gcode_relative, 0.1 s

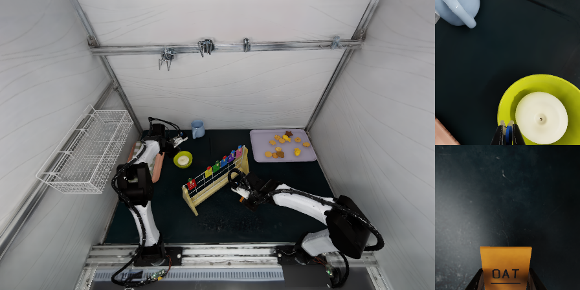R 218 -95 57, 23 23 -95, 82 -57 6, 36. L 504 270 112, 48 -32 -82, -77 -60 -22, 8. Camera -121 33 895, 64 1 -77, -1 -100 -2

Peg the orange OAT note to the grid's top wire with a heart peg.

T1 G91 G1 X0.8 Y17.8 Z10.8 A3.5 B-3.1 C-0.8 S24.4
T2 G91 G1 X-12.9 Y-7.2 Z19.7 A-0.4 B0.6 C0.1 S0.0
